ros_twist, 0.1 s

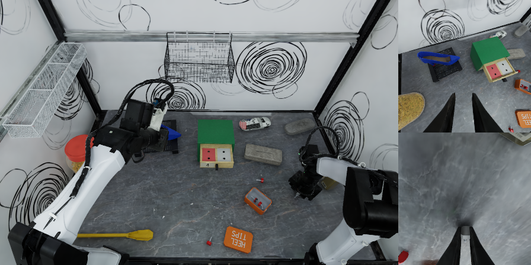R 278 -347 15, 5 -7 -100, -80 -60 1, 15. L 356 176 284, 66 -24 -71, -34 -94 0, 30. Camera -117 58 861, 64 -1 -76, 0 -100 1

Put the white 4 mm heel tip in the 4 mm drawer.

right_twist: {linear: {x: -0.010, y: 0.004, z: 0.024}, angular: {x: 0.00, y: 0.04, z: 0.04}}
right_gripper: {position: 0.008}
left_twist: {linear: {x: 0.000, y: 0.000, z: 0.000}, angular: {x: 0.00, y: 0.00, z: 0.00}}
left_gripper: {position: 0.030}
